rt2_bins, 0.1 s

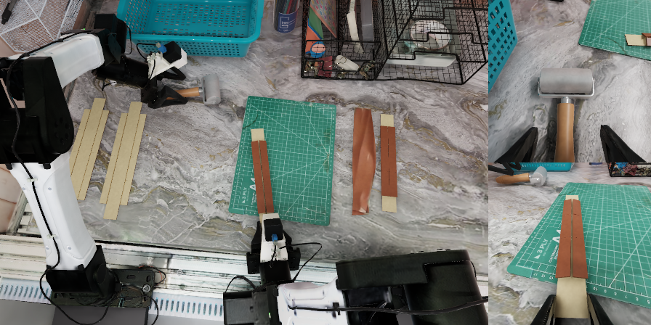R 125 -24 15, 90 11 -42, 10 -99 -3, 29. L 451 182 44, 9 -76 -65, -99 -16 4, 64. Camera -1 -3 721, 36 4 -93, 2 -100 -4

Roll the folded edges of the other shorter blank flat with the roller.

0 128 128 128 128 129 128 255 128 128 128 128 128 128 68
